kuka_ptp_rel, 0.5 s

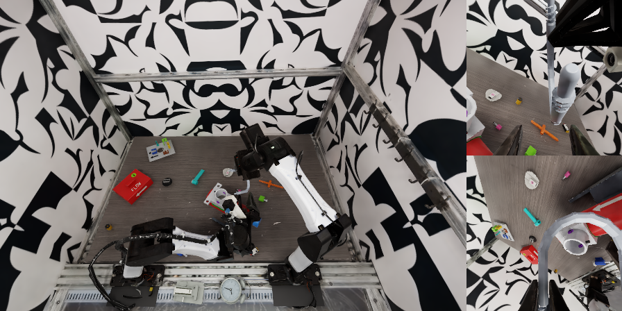R joints 30 90 105 -75 -12 103, 299 -91 296, 32 43 -84, -86 -23 -44, 10. L joints -81 116 66 60 -76 -24, 229 -118 213, 100 -8 2, -8 -84 53, 46. Camera -133 -87 921, 62 1 -78, 0 -100 -2

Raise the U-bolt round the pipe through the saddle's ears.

R: GRIP(0.0)
L: PTP_REL {A1 0.08, A2 -0.14, A3 0.19, A4 -0.55, A5 0.14, A6 -0.11}
L: GRIP(0.0)
